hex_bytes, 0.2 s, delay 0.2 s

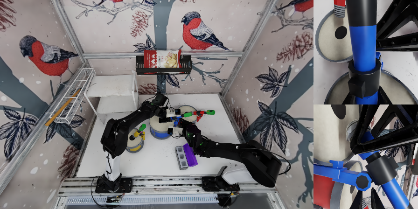R 159 708 466, -20 26 95, -4 -97 26, 14. L 91 715 487, 61 77 18, -5 26 -96, 30. Camera 879, 0 76 65, 100 0 0

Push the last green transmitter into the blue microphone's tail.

800800800800800800DDD80D7F77F07FF8087FCFFF
